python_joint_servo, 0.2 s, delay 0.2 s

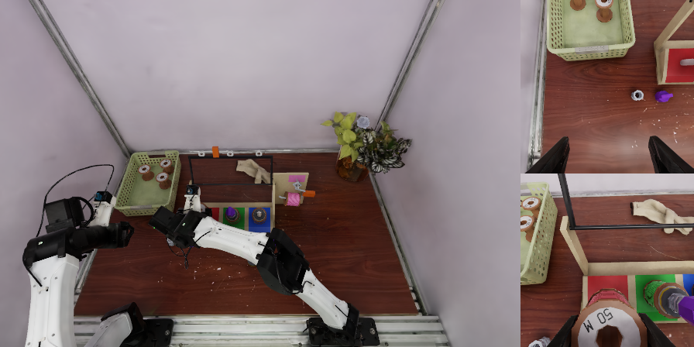R joints 67 133 121 -50 46 55, 332 142 158, 79 -1 -61, -2 -100 -1, 53. L joints 22 54 59 -62 13 18, 230 356 223, 57 -1 -82, -1 -100 1, 73. Camera -112 -68 900, 63 0 -77, -1 -100 -1
right.servo_j([1.174, 2.318, 2.110, -0.870, 0.810, 0.967])
right.gripper.move(0.053)
left.servo_j([0.382, 0.945, 1.034, -1.088, 0.219, 0.320])
left.gripper.move(0.073)

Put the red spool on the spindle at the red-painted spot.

right.servo_j([1.153, 2.341, 2.030, -0.747, 0.800, 0.942])
right.gripper.move(0.012)
left.gripper.move(0.074)
